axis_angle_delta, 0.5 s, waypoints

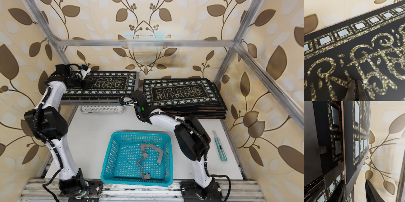R 487 42 210, 92 24 -30, 32 -2 95, 31. L 574 359 222, 68 -38 -63, -49 -87 0, 0. Camera -56 -58 798, 64 1 -77, 1 -100 -1

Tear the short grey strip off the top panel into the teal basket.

right position: -0.4 0.7 -0.3; rotation: 0.13 0.42 0.90 2.8; gripper: 3.2
left position: -0.1 0.6 -1.3; rotation: 0.25 0.80 0.55 1.9
